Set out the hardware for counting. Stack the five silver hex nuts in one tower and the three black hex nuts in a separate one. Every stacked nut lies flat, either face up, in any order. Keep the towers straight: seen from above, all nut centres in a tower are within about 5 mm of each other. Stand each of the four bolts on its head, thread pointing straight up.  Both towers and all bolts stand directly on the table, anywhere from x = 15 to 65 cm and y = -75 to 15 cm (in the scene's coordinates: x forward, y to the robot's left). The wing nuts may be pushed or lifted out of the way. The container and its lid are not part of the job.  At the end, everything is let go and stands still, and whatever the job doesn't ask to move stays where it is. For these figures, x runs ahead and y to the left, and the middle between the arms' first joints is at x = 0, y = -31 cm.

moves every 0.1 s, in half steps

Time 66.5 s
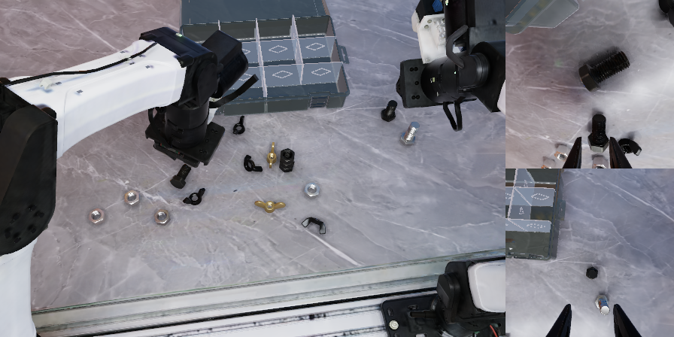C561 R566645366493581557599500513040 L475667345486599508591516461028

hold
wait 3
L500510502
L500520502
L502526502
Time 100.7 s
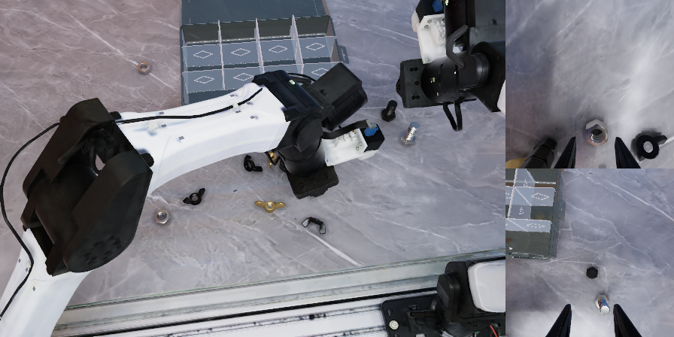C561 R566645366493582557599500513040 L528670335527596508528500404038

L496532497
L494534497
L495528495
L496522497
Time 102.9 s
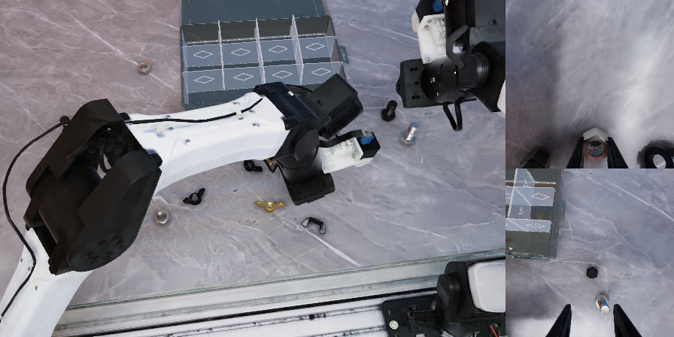C561 R566645366493582557599500513040 L528674335527596508528500404023

L500500500500500500492
L500500500500500500495
L500500500500500500495
L490468499500494500506
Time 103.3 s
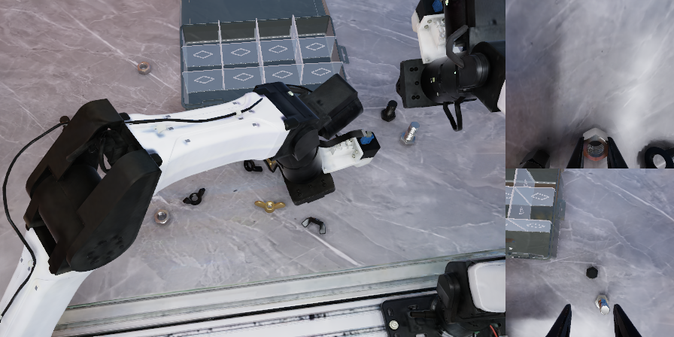C561 R566645366493582557599500513040 L528674335527596508528500404023

L482438498500490500500
L454432496500480500500
L428426495500474498500
L410422496503468496500
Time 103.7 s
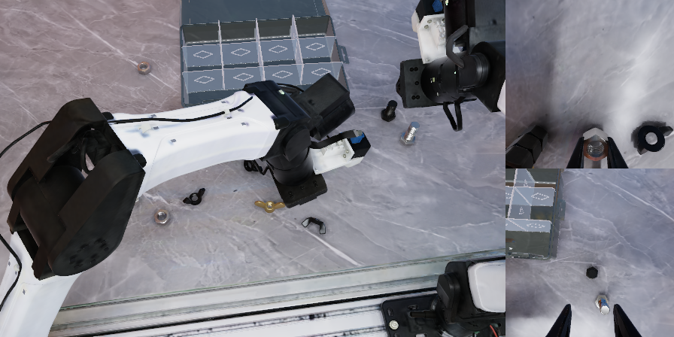C561 R566645366493582557599500513040 L524672332525597507533498406023

L427432506504472497500
L430442511507470495500
L427456506506468497500
L409464498504466497500
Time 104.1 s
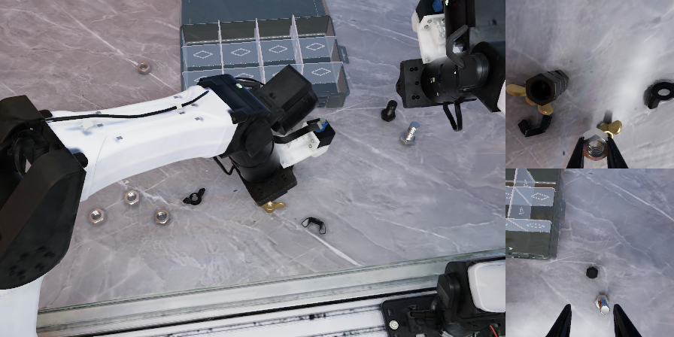C561 R566645366493582557599500513040 L511667332523597509546498411023

L430458507509472495500
L434456513511470493500
L434460513511470493500
L416468507509466495500
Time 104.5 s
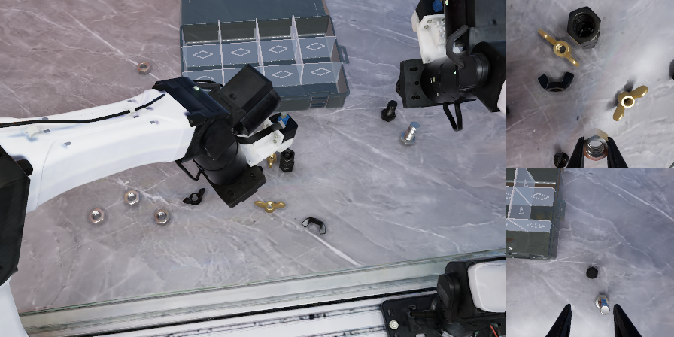C561 R566645366493582557599500513040 L499666331521597512558498418023

L432468509509472495500
L432468511509470495500
L430472511509470495500
L412478507508466497500
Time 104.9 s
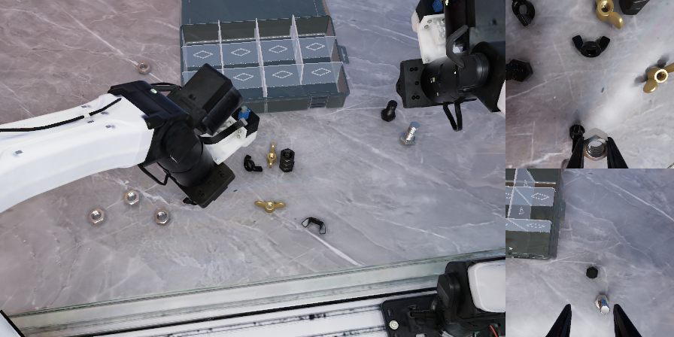C561 R566645366493582557599500513040 L485665330518597515570498429023

L429476507508472497500
L430476507510472497500
L429480507510472497500
L413486505508468497500
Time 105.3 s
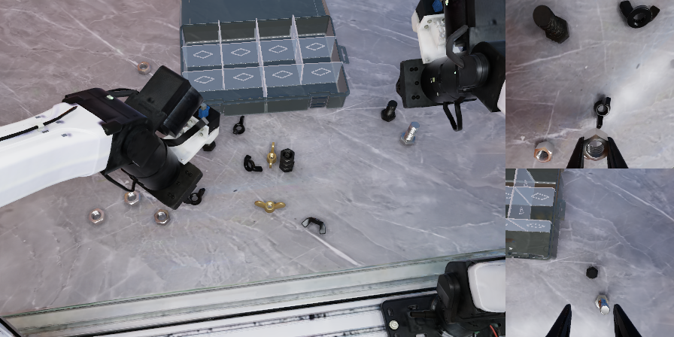C561 R566645366493582557599500513040 L473665330516597518580498440023

L427486506508472499500
L434488507508474499500
L443492507508478499500
L443494503508478499500
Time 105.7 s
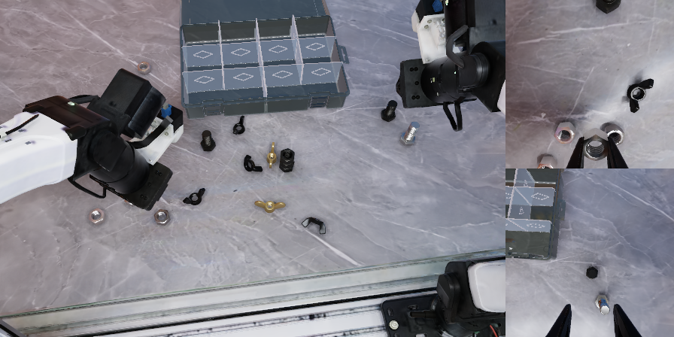C561 R566645366493582557599500513040 L462666330513597520587499450023

L447492505508480499500
L459490507508484499500
L473488508508488499500
L481494508508492499500
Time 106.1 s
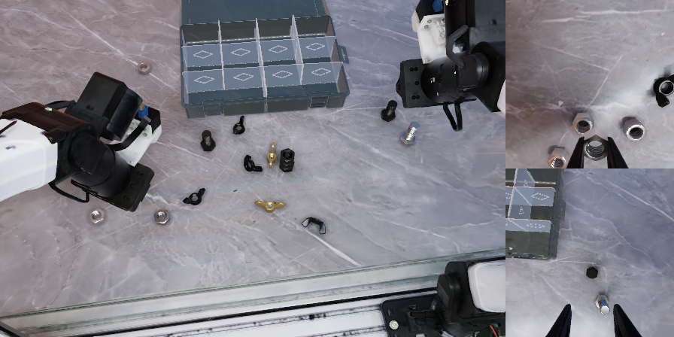C561 R566645366493582557599500513040 L456667329512597521590499457023

L487498506508492499500
L487500506508492499500
L487500508508492499500
L487500510508492499500
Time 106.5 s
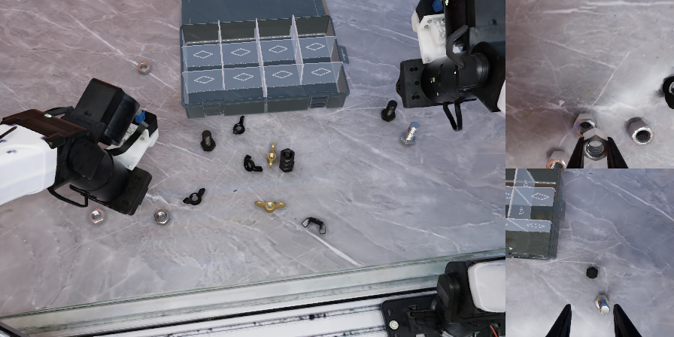C561 R566645366493582557599500513040 L455669329511597521591499458023

L487502510508492499500
L489498509508494499500
L491494509508494499500
L493490509508496501500
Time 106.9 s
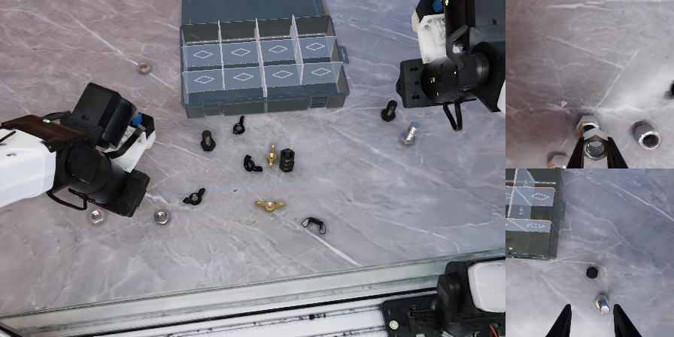C561 R566645366493582557599500513040 L454671329512597523591498460023

L495488509506496501500
L495488507506496501500
L495488507506496501500
L495488507506496501500
